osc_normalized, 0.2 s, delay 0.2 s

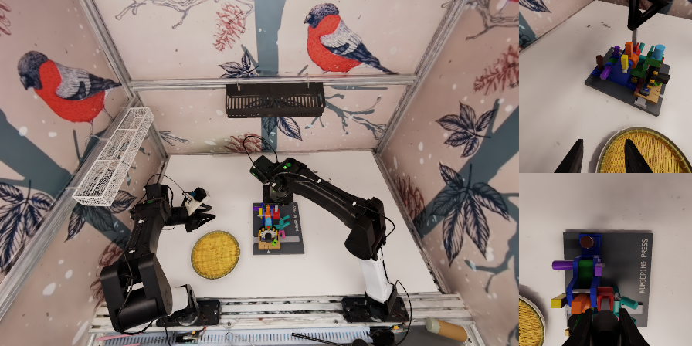R 331 2 177, 30 0 -95, 0 -100 0, 21. L 282 241 183, 37 -76 -53, -90 -45 1, 36. Camera -119 63 883, 64 0 -77, -2 -100 -1

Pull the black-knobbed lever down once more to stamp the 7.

[-0.052, -0.003, -0.019, -0.006, 0.042, -0.006, 0.62, 0.000, 0.000, 0.000, 0.000, 0.000, 0.000, 0.19]
